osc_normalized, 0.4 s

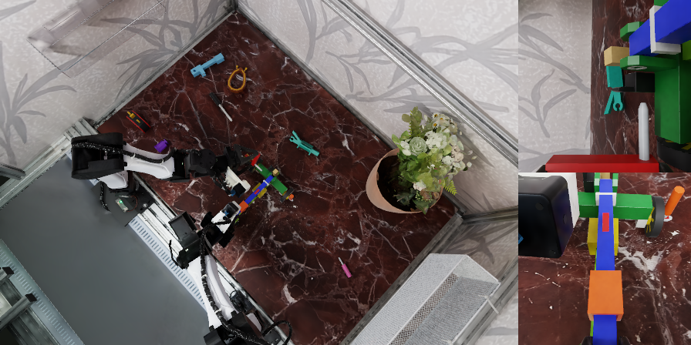R 188 -30 113, 78 2 -63, 4 -100 2, 14. L 353 59 112, 82 -47 -32, -38 -2 -93, 62. Camera 179 -152 1166, 15 15 -98, 71 -70 0

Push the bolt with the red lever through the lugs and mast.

[0.012, -0.001, -0.022, -0.012, 0.023, 0.013, 1.00, 0.000, 0.000, 0.000, 0.000, 0.000, 0.000, 0.56]
